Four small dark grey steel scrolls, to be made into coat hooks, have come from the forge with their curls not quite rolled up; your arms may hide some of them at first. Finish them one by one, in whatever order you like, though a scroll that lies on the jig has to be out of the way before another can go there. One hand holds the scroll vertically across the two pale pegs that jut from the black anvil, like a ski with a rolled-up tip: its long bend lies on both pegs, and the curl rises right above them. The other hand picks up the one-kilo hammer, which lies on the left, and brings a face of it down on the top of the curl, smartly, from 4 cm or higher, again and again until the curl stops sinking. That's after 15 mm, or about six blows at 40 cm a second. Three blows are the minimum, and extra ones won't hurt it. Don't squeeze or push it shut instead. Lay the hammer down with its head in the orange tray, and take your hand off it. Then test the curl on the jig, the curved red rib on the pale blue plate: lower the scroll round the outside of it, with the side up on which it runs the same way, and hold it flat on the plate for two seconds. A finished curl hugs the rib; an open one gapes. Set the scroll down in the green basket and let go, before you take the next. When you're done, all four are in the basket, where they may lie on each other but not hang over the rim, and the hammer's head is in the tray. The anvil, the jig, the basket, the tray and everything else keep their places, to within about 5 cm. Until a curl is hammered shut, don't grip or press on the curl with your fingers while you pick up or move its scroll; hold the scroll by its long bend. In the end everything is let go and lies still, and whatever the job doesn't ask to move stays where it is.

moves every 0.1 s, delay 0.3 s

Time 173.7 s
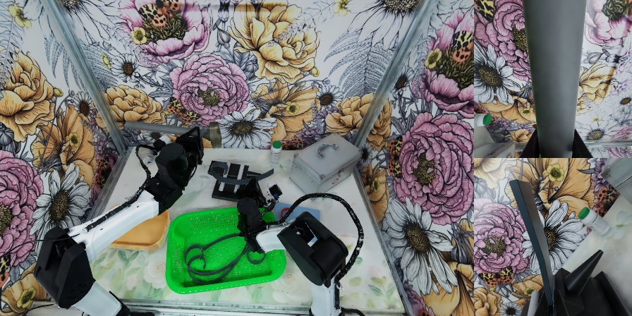C547 R514677387520500598558581489004 L467627398519495598498400496026

L502505503
L502505503
L502505503
L502504502
L502501502
L501497502503500498490
L500492500503500497490
L499488499504500497490
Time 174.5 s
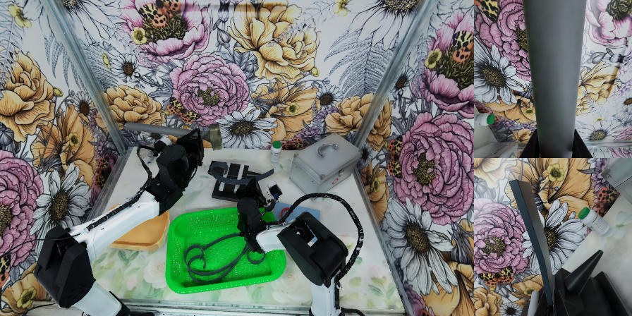C547 R514677387520500598558581489004 L468630399519498598499400498026

L498486498505499497490
L499486498505499497490
L492483498504501497490
L485480498504502497490
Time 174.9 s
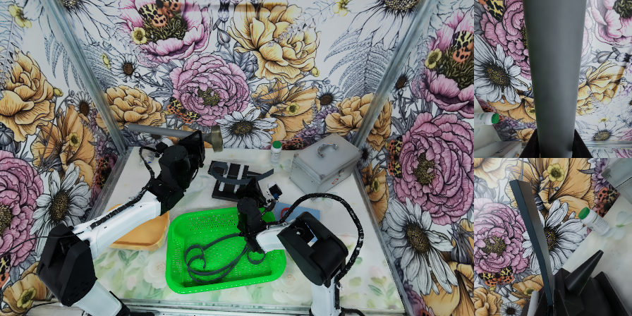C547 R514677387520500598558581489004 L468632399519499598500400499026

R501495499 L472480496500500498490
R501490499 L460480492497496499490
R505478494498500500497 L454484484490492502490
R508465490497500500497 L455486477486490504490
R514456483491499499497 L460493472482490506490
R519448477489499501497 L464499472479490508490
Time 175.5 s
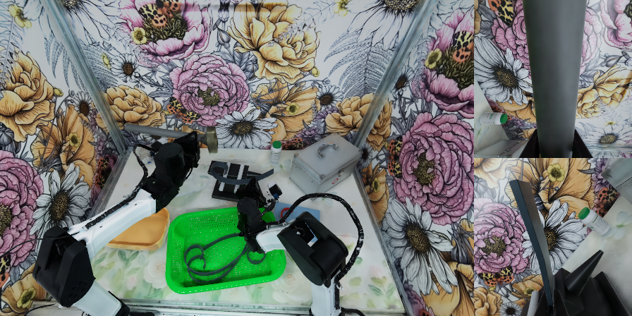C547 R514677387519501598559580488004 L461635400518508598503400508026

R524449474484500503497 L463506471476490508490
R526452474480501506497 L459513470474489509490
R527459476477502509497 L454519467472488510490
R532466477476504511497 L452524465471488511490
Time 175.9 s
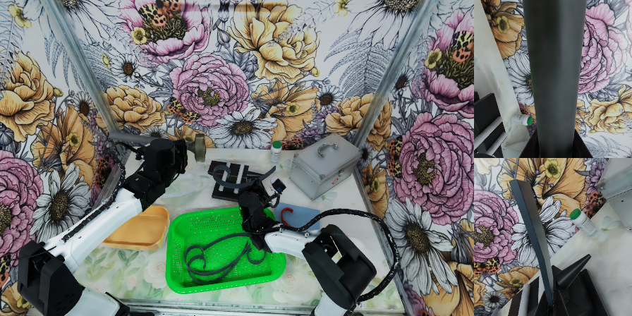C547 R519672380519519596569567474004 L452640394511533594511406532026

R538478474474506513497 L451528462470489511490
R540486473473507514497 L451533461469489512490
R540490472475509516497 L451539460467490512490
R538490473477510518497 L450545459464490513490
